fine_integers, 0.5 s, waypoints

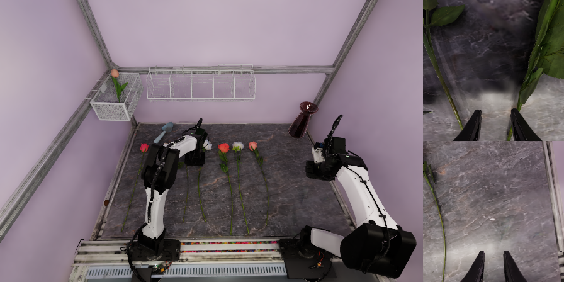R 260 -362 173, 40 -8 -91, -18 -98 1, 24. L 402 158 30, 13 4 -99, 0 -100 -4, 35. Camera -154 86 866, 66 -2 -75, -1 -100 1
26013,-36192,17310,30147,-2757,6435,2411,40164,15827,3001,-30972,-14,-2056,3479

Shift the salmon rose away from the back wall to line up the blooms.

26001,-36176,17298,30159,-2809,6393,2445,41812,19204,5801,-31130,-1694,-2404,3507
